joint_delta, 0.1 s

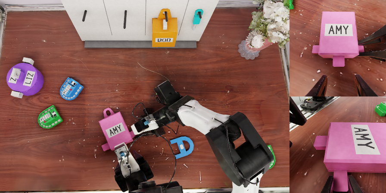R joints 34 123 64 -18 -63 -75, 238 25 16, -39 81 -44, 91 42 -1, 22. L joints -82 106 68 -65 -41 -112, 150 49 72, 62 27 -74, 41 -91 1, 45. Camera 159 2 859, 24 -1 -97, -2 -100 1

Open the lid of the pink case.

R499501503497509501478 L502506494495476500501
